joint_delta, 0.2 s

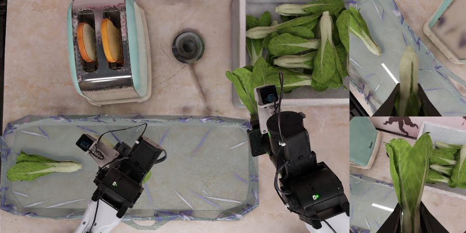R joints 22 94 88 -50 4 4, 396 -159 220, 54 15 -83, 28 -96 1, 30. L joints -34 99 75 -64 -23 -85, 301 186 111, 26 32 -91, 79 -62 0, 35. Camera 366 10 953, 4 3 -100, 0 -100 -3

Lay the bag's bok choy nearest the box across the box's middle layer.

R400606603488467455495 L384587552526498490495
